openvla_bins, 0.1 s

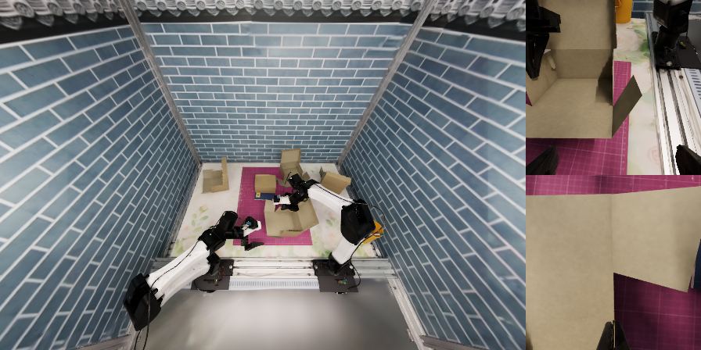R 119 196 862, -50 60 62, -11 -75 65, 2. L -15 287 720, 90 20 40, 12 76 -64, 94. Camera 884, 1 -64 -76

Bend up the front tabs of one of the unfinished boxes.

128 128 128 128 128 128 0 128 128 128 128 128 128 255
